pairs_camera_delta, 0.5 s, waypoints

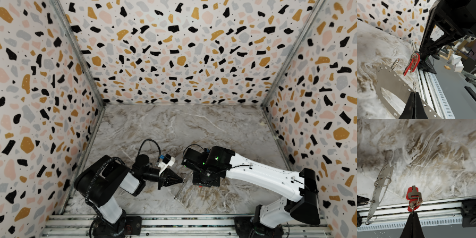R 102 260 712, -4 53 85, 99 14 -4, 2. L 8 270 751, 98 18 -7, -13 34 -93, 2. Camera 875, 2 -64 -76

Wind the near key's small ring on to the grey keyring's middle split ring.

R: position x=-16 y=+15 z=+6 rotation rx=+12.6 ry=+1.4 rz=+2.6 grip=-2 | L: position x=+13 y=-3 z=-11 rotation rx=-19.6 ry=-4.6 rz=-0.8 grip=-2
